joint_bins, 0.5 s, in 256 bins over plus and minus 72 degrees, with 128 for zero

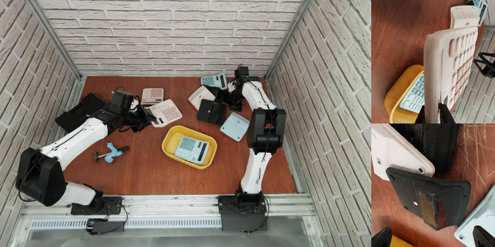R joints 0 117 98 -56 -18 15, 451 -256 109, 23 31 -92, -19 -92 -35, 92. L joints -24 84 60 -24 24 -65, 327 77 174, 38 -62 -69, 36 -59 72, 14. Camera -122 -48 911, 50 -2 -86, -1 -100 2

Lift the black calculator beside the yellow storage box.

128 128 128 127 128 128 255 119 164 161 90 154 192 0
